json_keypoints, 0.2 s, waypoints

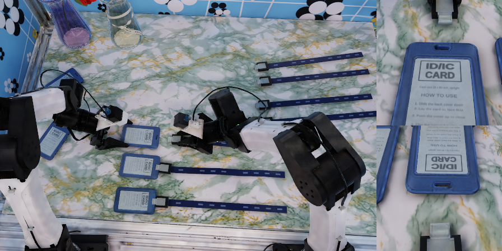R 317 27 14, 4 81 -59, 100 -7 -3, 29. L 330 187 18, -7 -82 -57, -100 6 4, 68. Camera 3 -5 852, 39 1 -92, 1 -100 -1
{"right": {"points": [312.2, -70.3, 84.5, 292.8, 28.5, 14.9, 341.5, 25.1, 13.6]}, "left": {"points": [338.5, 285.4, 86.1, 286.4, 189.3, 19.9, 374.0, 184.2, 16.7]}}

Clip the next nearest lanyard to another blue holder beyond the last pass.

{"right": {"points": [316.3, -61.7, 86.6, 304.2, 38.8, 19.9, 338.8, 36.7, 19.5]}, "left": {"points": [336.5, 284.8, 93.2, 295.6, 185.1, 29.1, 368.5, 181.8, 29.2]}}
